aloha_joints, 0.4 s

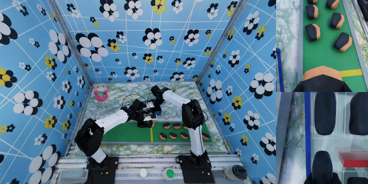R joints 29 125 100 -60 -19 -72, 365 -48 61, -7 33 -94, 98 18 -1, 26. L joints -40 92 60 -26 37 46, 225 -17 128, -8 -72 -69, -99 11 0, 52. Camera -112 64 893, 63 0 -77, -1 -100 -1
[-0.694, 1.606, 1.053, -0.461, 0.638, 0.795, 0.56, 0.501, 2.178, 1.748, -1.043, -0.327, -1.255, 0.28]

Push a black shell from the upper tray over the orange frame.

[-0.684, 1.562, 0.980, -0.370, 0.620, 0.719, 0.41, 0.502, 2.168, 1.812, -1.123, -0.327, -1.255, 0.12]
